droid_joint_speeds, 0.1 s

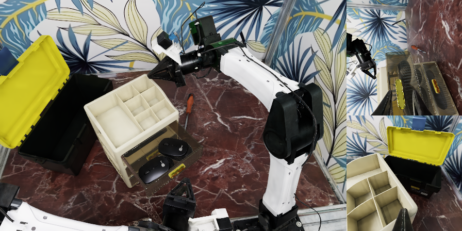R joints 19 108 100 -35 -62 -42, 392 -11 297, 2 95 -32, 100 -2 2, 0. L joints -103 93 62 -26 -74 32, 86 -64 210, 90 -36 -25, -24 8 -97, 29. Camera -120 -7 774, 60 -8 -80, -13 -99 0

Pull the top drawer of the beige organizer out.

[-0.01, 0.05, 0.08, -0.10, -0.04, -0.08, 1.00, 0.21, -0.33, 0.48, -0.88, 0.97, -0.39, 0.78]
